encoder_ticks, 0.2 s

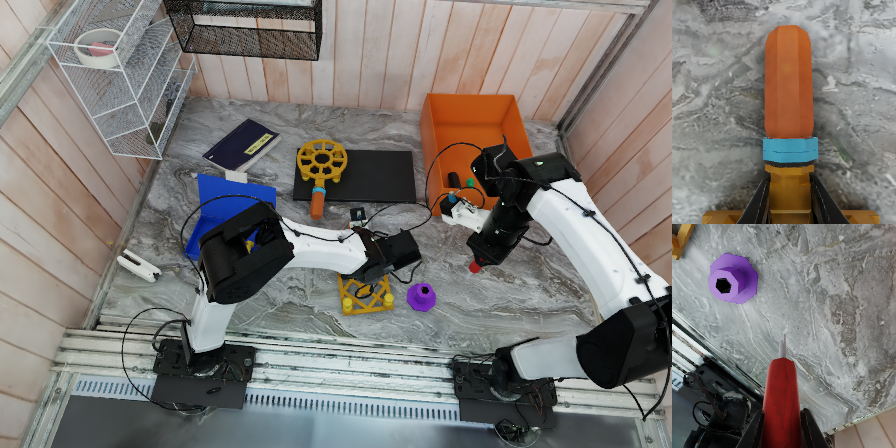R joints 22 78 75 -88 1 -30, 195 -233 184, -3 -1 -100, 77 -64 -1, 23. L joints -62 113 69 -34 -31 -72, 255 -1 26, 55 8 -83, 20 -98 4, 22. Camera -186 33 894, 52 3 -85, 7 -100 1
2294,2939,2899,1047,2059,1712,23,1340,3335,2837,1658,1700,1230,22

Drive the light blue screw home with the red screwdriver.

2294,2939,2899,1047,2059,1711,18,1337,3338,2839,1624,1679,1231,17
